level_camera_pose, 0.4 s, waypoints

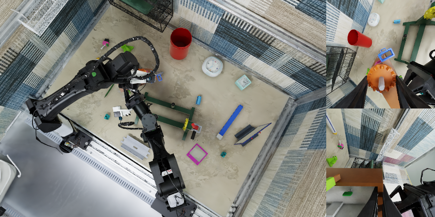R -155 955 270, -56 -18 81, -18 -92 -33, 9. L -97 902 304, 44 85 29, -9 36 -93, 56. Camera 1189, 0 98 18, 100 0 0
R461739317444482581482408467009 L476726326544585529491536407056

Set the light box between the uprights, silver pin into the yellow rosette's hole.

R462738318444481581481408465000 L470728323541587526489533406015
